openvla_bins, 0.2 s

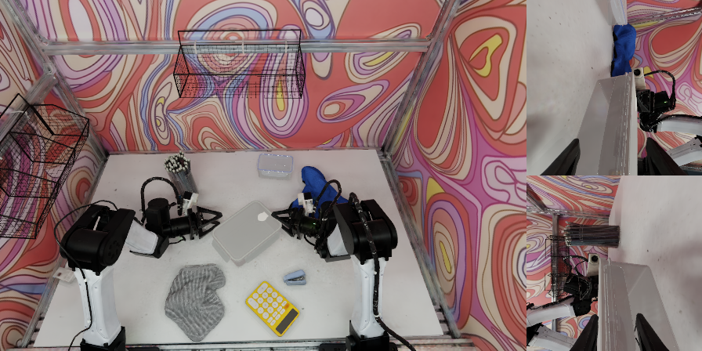R 44 136 976, -91 -20 36, 18 60 78, 31. L -151 142 971, 93 -14 35, 22 -56 -80, 57. Camera 905, -1 -63 -77

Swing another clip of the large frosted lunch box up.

128 128 128 128 128 128 78 131 130 126 128 128 128 158
